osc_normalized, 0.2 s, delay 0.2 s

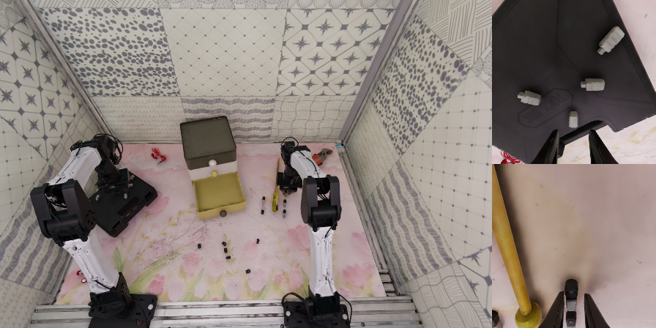R 447 -241 19, -4 0 -100, -10 -100 1, 21. L 368 409 103, -1 0 -100, 38 -93 0, 31. Camera -91 -79 908, 61 2 -79, 4 -100 1

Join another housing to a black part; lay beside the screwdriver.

[-0.308, 0.144, 0.049, -0.002, -0.004, 0.427, 0.31, 0.000, 0.000, 0.000, 0.000, 0.000, 0.000, 0.30]
